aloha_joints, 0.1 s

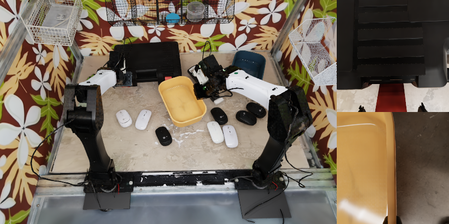R joints 29 100 76 -40 -6 14, 358 -81 113, 32 31 -90, 32 -93 -20, 5. L joints -5 109 76 -23 -5 -5, 478 273 85, 57 4 -82, 2 -100 -3, 46. Camera -186 44 869, 52 1 -86, -2 -100 -2
[-0.094, 1.896, 1.321, -0.393, -0.090, -0.088, 0.48, 0.509, 1.751, 1.327, -0.692, -0.102, 0.239, 0.05]

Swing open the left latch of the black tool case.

[-0.083, 1.912, 1.345, -0.427, -0.070, -0.109, 0.48, 0.509, 1.751, 1.327, -0.692, -0.102, 0.239, 0.00]
